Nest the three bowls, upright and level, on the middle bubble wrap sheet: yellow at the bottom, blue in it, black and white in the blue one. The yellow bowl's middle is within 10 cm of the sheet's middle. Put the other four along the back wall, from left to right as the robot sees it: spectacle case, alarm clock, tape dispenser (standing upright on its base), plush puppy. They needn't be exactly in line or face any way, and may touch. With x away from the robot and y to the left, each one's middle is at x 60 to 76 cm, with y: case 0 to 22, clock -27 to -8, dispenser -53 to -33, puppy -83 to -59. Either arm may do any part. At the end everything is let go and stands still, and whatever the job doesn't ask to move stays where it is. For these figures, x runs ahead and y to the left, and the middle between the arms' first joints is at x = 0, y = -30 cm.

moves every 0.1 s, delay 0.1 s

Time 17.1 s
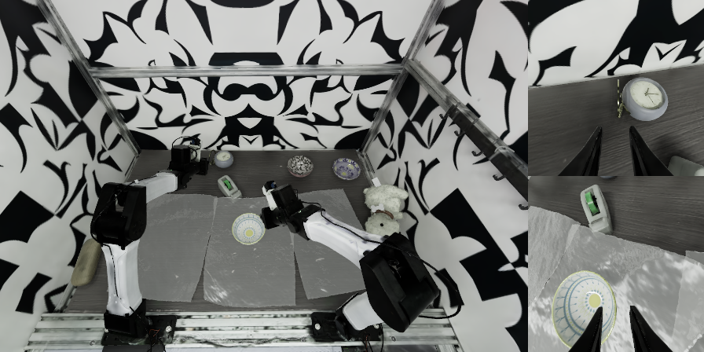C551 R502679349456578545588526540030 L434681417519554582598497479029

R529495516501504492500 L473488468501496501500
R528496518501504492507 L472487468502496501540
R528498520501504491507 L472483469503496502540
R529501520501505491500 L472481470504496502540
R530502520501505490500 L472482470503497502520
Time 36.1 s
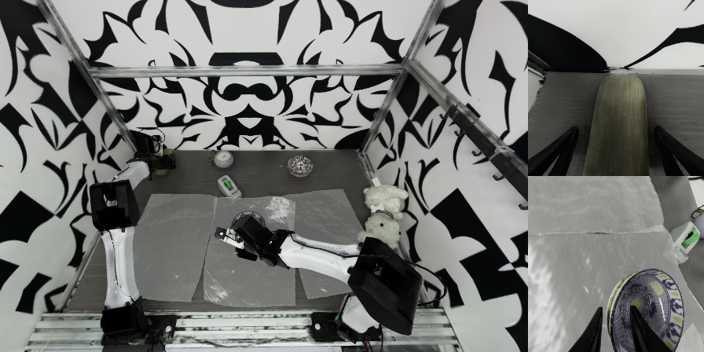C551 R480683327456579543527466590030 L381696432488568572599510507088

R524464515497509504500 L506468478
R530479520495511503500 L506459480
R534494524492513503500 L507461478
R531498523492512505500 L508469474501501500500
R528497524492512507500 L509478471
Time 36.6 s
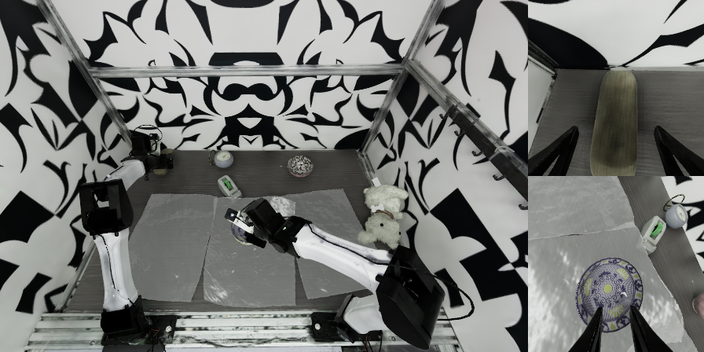C551 R489672336459577548540467586030 L383688425488569571599510507088

R526495527493512508506 L509481471501501499500
R525495528494512509506 L509480472
R523497528494511509500 L509478473503501499500
R522501528493511509500 L508477478504501499500
R521502530493511509500 L507478482504501499500
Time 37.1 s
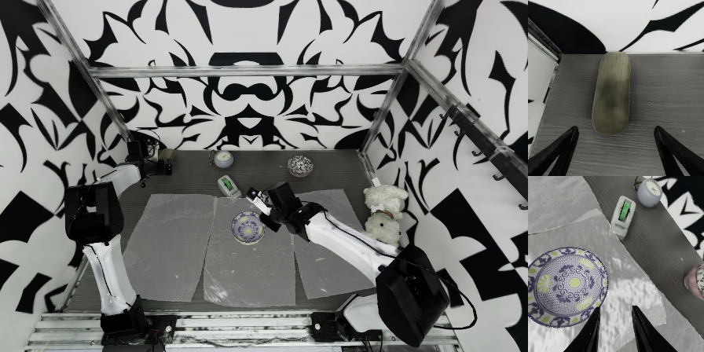C551 R503671348463577552558475578035 L385685413489571569599509506088

R521502530494511509500 L507481484503501499500
R521501531495511509500 L506486489503502499500
R521501531495511509500 L506488493502502499500
R520501532495511509500 L505490496
R521501532495511509500 L504491497
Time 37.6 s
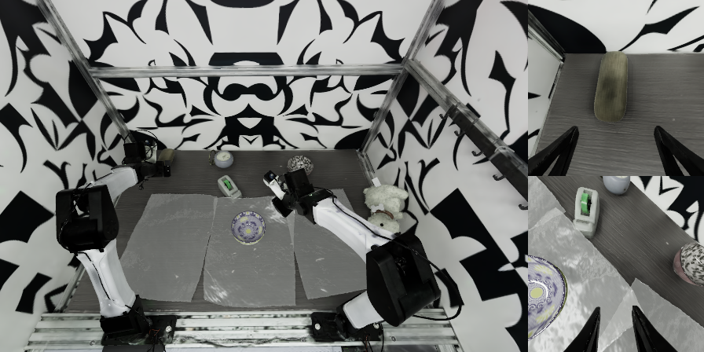C551 R514672362467578554572484567035 L386682409489570570599509506088

R522501532495511510500 L504491497
R522502532495511510500 L504491497
R523503531494512509500 L504491497
R522503531494512509500 L503493498
R522504530494512509500 L502497499
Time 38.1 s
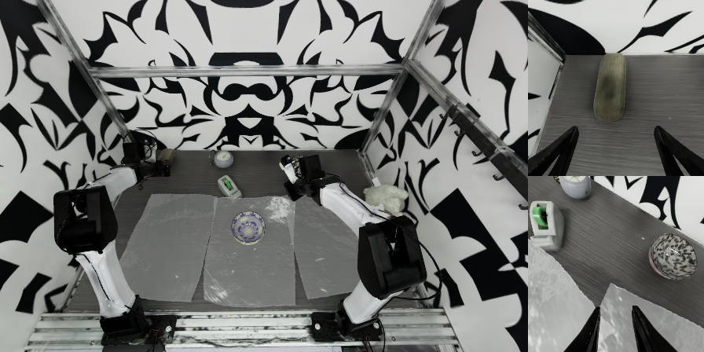C551 R526671377471577557584492554035 L387680409490570571600508505088

R523505529493512509500
R525507528493512509500 L500503499
R524507528492512509500 L499502500
R525508527492512510500
R524508528492512510500
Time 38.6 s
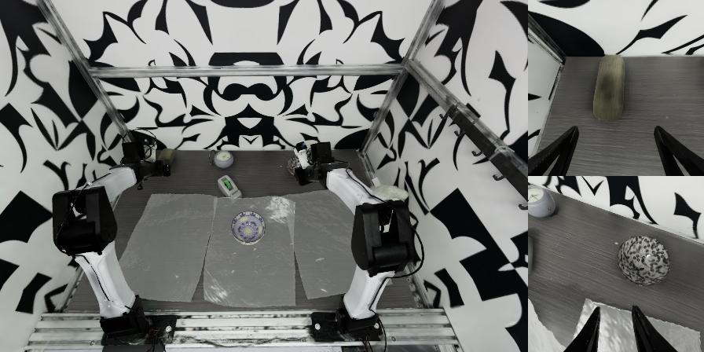C551 R537671391475576560593500538035 L387679409491569571600508505088

R524509526492512510500
R524510527492513510500
R524510526492513510500
R523510524492512509500
R516511515492508508500
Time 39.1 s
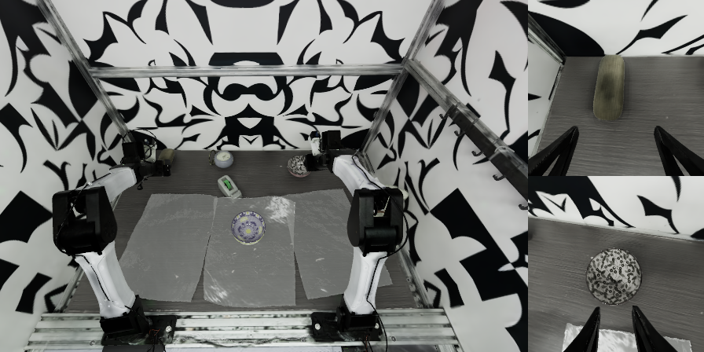C551 R549671405479577561597509521035 L387679409491569571600508505088

R512511511492507507500
R509512508493506507500
R509512509493506507500
R509512507493505506500
R509512505494505506500
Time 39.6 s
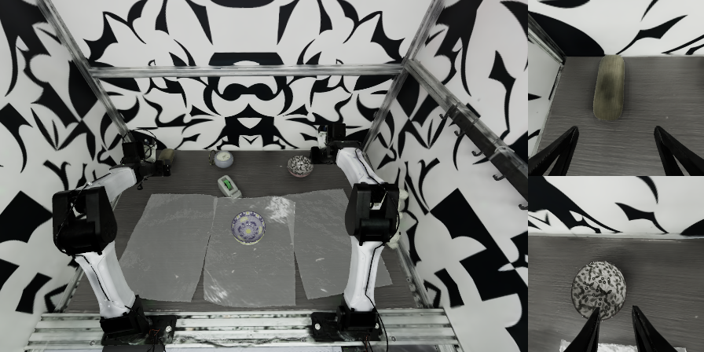C551 R555671412482578560598515511035 L387679409491569571600508505088

R506512503494504505500
R505512502495503505500
R504511503495502505500
R505512503495502504500
R505511503495503504500
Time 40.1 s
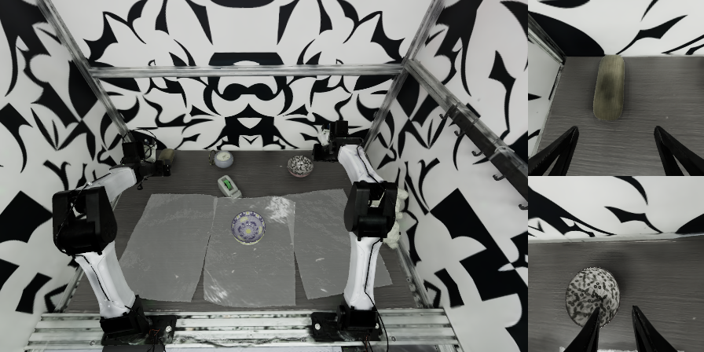C551 R557671416483578560598517506035 L387679409491569571600508505088

R503511500495502504500
R501512498495501504500
R500512497496500503500
R500512497496500503500
R500512497496500503500
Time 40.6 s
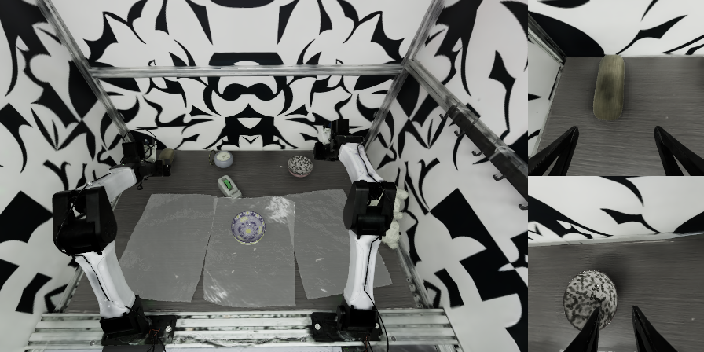C551 R559671417483579559598518504035 L387679409491569571600508505088

R500512497496500503500
R500510498497500503500
R499506498
hold
hold
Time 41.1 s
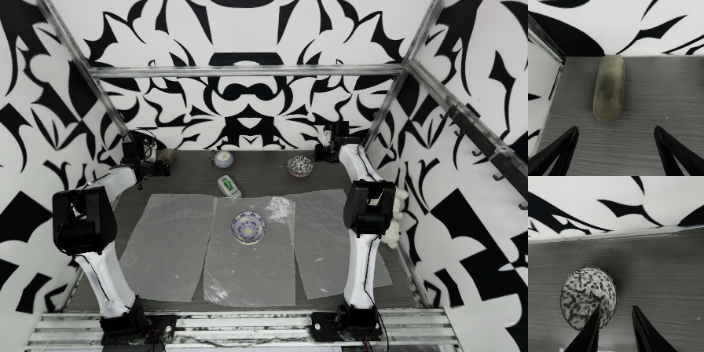C551 R559674416481580557598521503035 L387679409491569572600508505088

hold
hold
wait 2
R498512501
R496521502
R495526503
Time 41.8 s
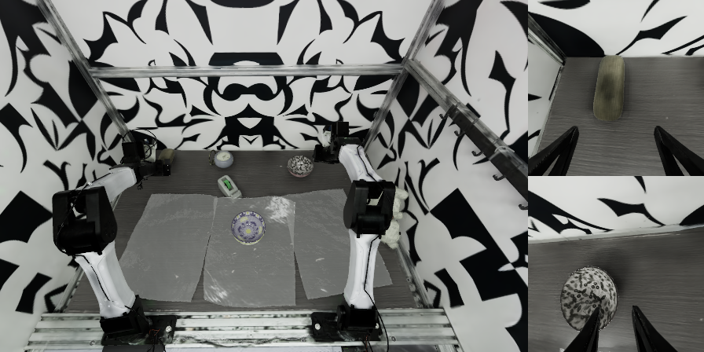C551 R558676416481580556598522503035 L387679409491569572600508505088

R495523505
R496519508
R496518508
R496516507
R495515506
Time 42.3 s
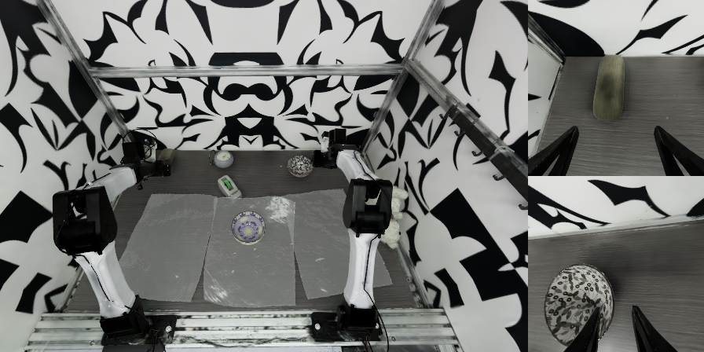C551 R558683416481580557597522502035 L387679409491569571600508505088

R495514505
R495515505
R495516504
R496514503
R496512502
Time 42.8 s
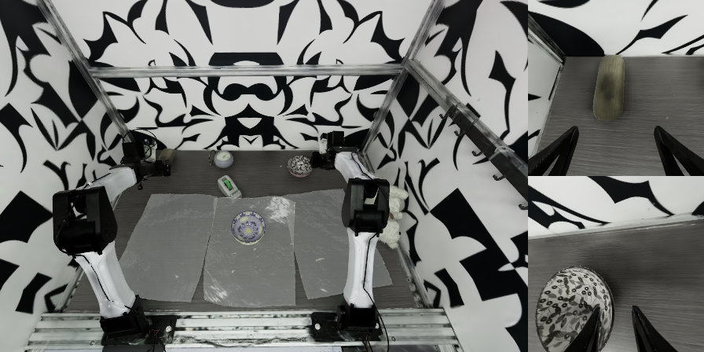C551 R558686418480580557597522503035 L387679409491569571600508505088

R497509502
R497507502
R497507501
R497507501
R498507501
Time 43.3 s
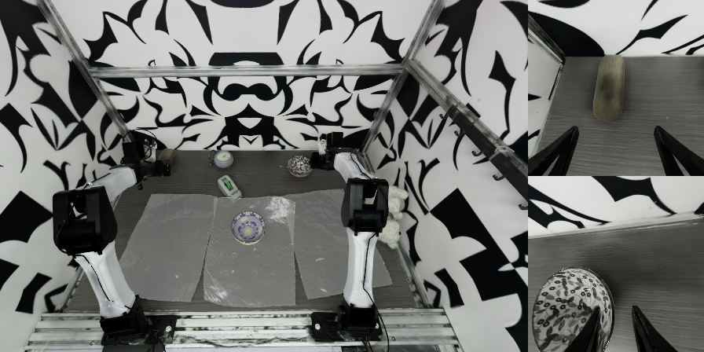C551 R557687418480579557597522503035 L387679409491569571600508505088

R499505500
R501503500
hold
hold
hold
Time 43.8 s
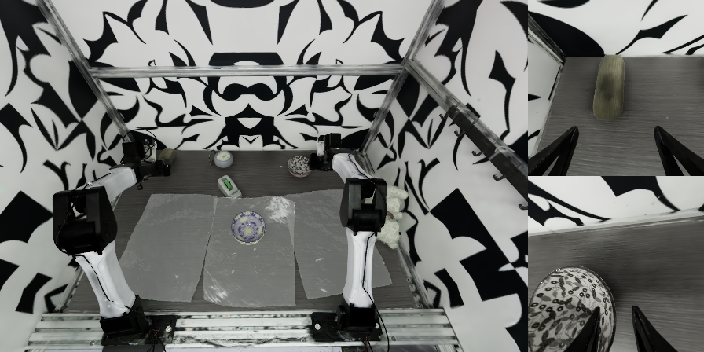C551 R557689418481580557598521503035 L387679409491569571600508505088

hold
R500499500500500500465
R501499500500500500465
R501499500500500500486
hold
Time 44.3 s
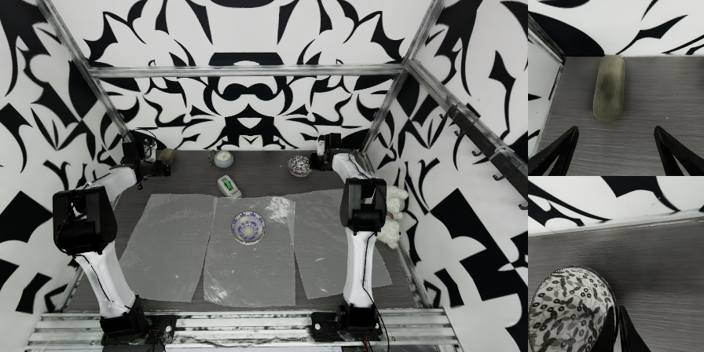C551 R556689418481580557598522503005 L387679409491569571600508505088

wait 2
R501491498
R500482497
R500468494
R500453492
R500443492
R499434495505500500496
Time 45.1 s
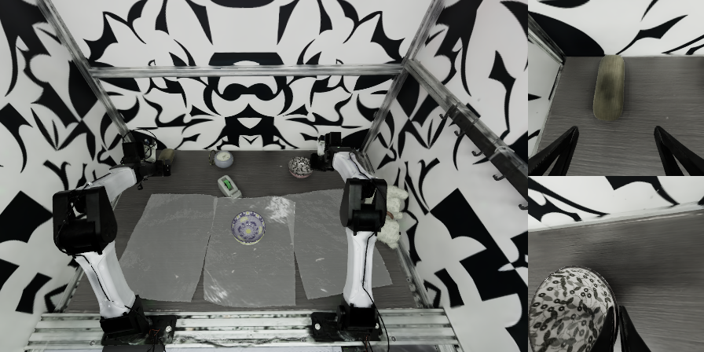C551 R557688416482583553598521501005 L387679409491569571600508505088

R499437499507499501496
R498443501509499501496
R498450503509499501496
R497456503509499501496
R498458504509499501496
